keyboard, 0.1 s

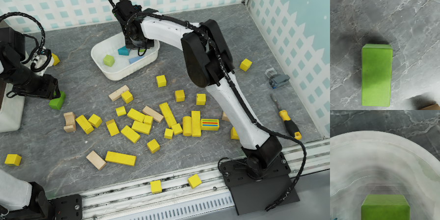R -93 657 662, -5 82 57, 100 0 9, 28. L -368 613 396, 4 97 23, 99 -1 -14, 52. Camera 701, 0 88 48, 100 0 0

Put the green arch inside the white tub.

R> f1 x28
